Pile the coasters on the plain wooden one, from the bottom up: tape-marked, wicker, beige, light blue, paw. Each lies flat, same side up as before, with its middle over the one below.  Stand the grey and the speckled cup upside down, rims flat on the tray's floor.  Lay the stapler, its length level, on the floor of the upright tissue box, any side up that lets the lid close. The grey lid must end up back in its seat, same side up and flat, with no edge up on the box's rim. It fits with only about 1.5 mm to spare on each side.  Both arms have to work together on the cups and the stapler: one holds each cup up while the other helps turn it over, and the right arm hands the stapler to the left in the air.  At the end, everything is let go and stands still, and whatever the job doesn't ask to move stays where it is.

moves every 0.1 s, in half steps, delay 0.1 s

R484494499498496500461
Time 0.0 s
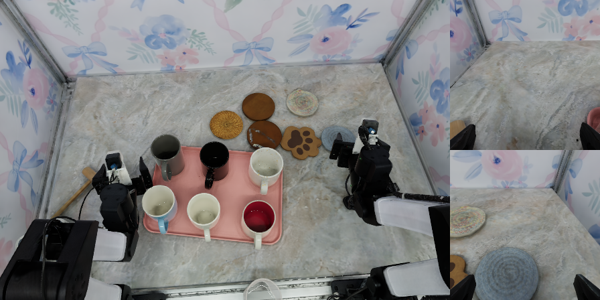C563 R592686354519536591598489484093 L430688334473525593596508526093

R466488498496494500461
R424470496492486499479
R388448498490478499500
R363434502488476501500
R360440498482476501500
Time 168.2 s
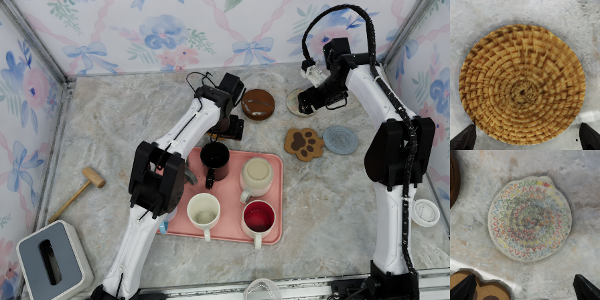C563 R569697389485596523588502547093 L497707368501597524598503483092

L499454488500496494500
L497452484500496494500
L499448488502496494500
L501444490502498494500
L504444496504498494500
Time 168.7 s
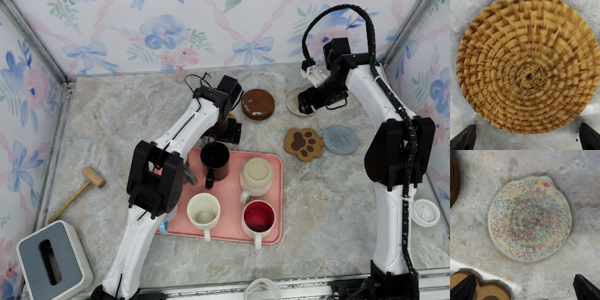C563 R569697389485596523588502547093 L495708365501598519599503484092

L504444498506498494500
L506444498506498494500
L506444500506498494500
L506444502508498495500
L506444500508498495500
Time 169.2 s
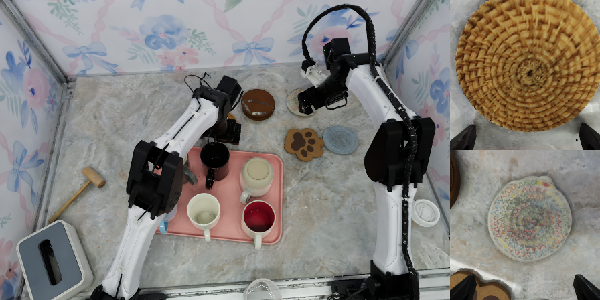C563 R569697389485596523588502547093 L494708364500599517599503484092

L508446505508498495500
L509452509508498495500
L509472509506500494500
L509488509
L508496507
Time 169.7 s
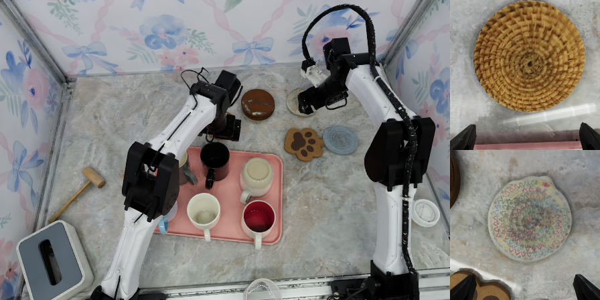C563 R569697389485596523588502547093 L495702364502598519599501485092

L506496506
L504498506
L504498506
L504498506
L504498506
L502500506
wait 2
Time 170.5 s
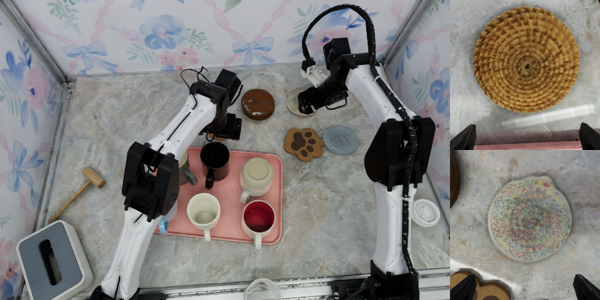C563 R569697389485596523588502547093 L495701364503598521599500485092

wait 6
L500506498
L500510498
L498518500
L496528498498500504500
L496536496496500504500
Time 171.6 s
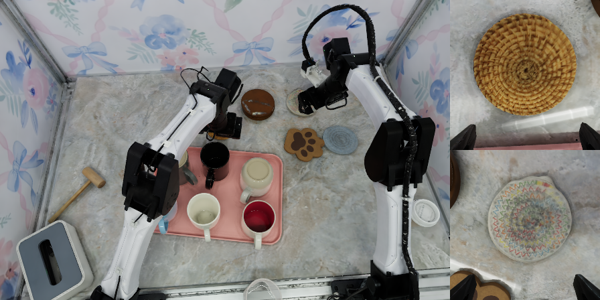C563 R569697389485596523588502547093 L496701365504597522599500485092

L495544492494500506500
L491550489492500505500
L491556487490500505500
L491558487489500507500
L493558485489502507500
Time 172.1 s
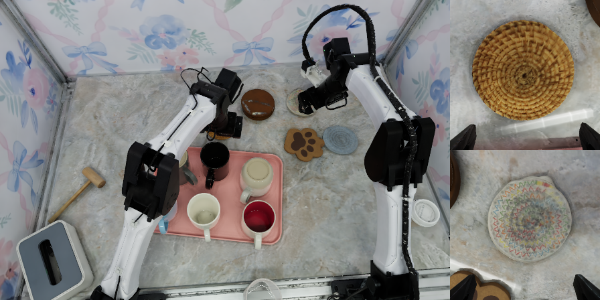C563 R569697389485596523588502547093 L496701366505597524599499485093

L491560485489500507500
L489560485490500505500
L489558485490500505500
L491554485490500505500
L491548485490502505500
